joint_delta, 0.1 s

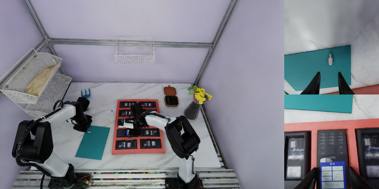R joints 38 111 72 -32 -26 -50, 279 14 43, -6 52 -85, 100 5 -5, 55. L joints -3 94 62 -58 -1 -80, 278 286 60, -1 0 -100, 97 -23 -1, 31. Camera -98 -54 862, 65 0 -76, 3 -100 3

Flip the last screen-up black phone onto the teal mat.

R498468524477488497485 L500500500500500500501
